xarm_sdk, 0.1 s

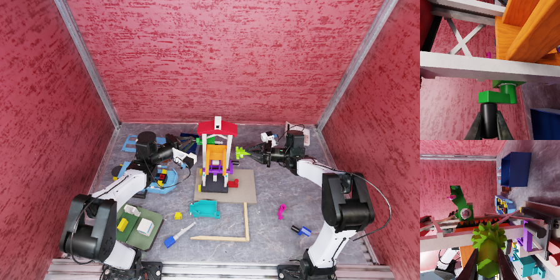R 410 -118 193, 23 95 -19, -3 -19 -98, 21. L 411 119 259, 61 -78 -14, -22 0 -97, 17. Camera -122 37 898, 65 1 -76, 2 -100 1
right.set_servo_cartesian([409.7, -117.9, 193.2, -101.0, -0.7, -13.3])
right.set_gripper_position(180)
left.set_servo_cartesian([410.6, 119.3, 259.4, -98.4, -9.9, -140.5])
left.set_gripper_position(153)

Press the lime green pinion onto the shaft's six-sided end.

right.set_servo_cartesian([432.2, -104.0, 226.3, -92.0, -0.5, -13.4])
right.set_gripper_position(0)
left.set_gripper_position(0)
